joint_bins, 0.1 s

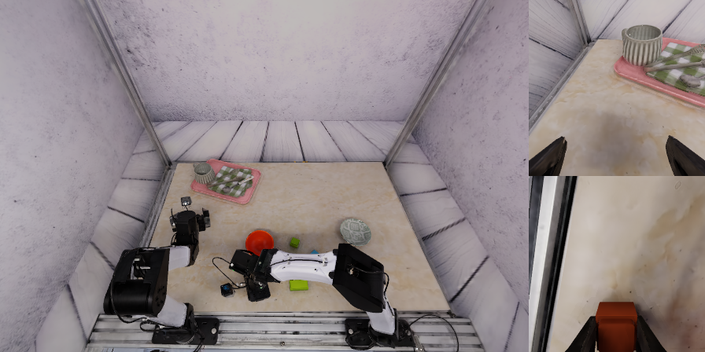R joints 72 117 80 -42 -10 -34, 117 99 23, -7 23 -97, 96 27 -1, 30. L joints 2 89 25 38 -15 -3, 386 351 97, 87 26 -42, 25 -96 -8, 88. Camera -95 51 895, 65 1 -76, 1 -100 0

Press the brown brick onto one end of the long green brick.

125 117 120 127 129 130 0 128 128 128 128 128 128 255
